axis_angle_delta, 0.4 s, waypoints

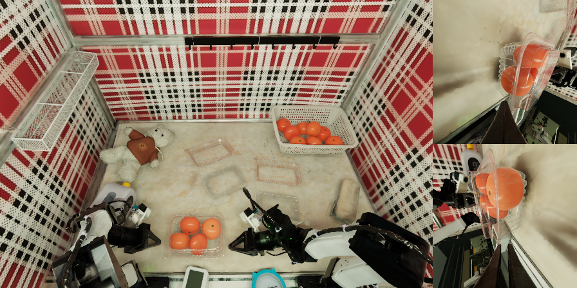R 113 -2 66, -5 90 -44, 1 -44 -90, 12. L 129 254 70, 6 -69 -72, 8 -72 69, 0. Camera -120 55 890, 64 0 -77, -1 -100 0

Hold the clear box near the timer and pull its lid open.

right position: 0.0 0.0 0.3; rotation: 0.62 -0.54 0.57 0.7; gripper: 1.1
left position: 0.0 0.0 0.0; rotation: 0.70 0.69 0.19 0.1
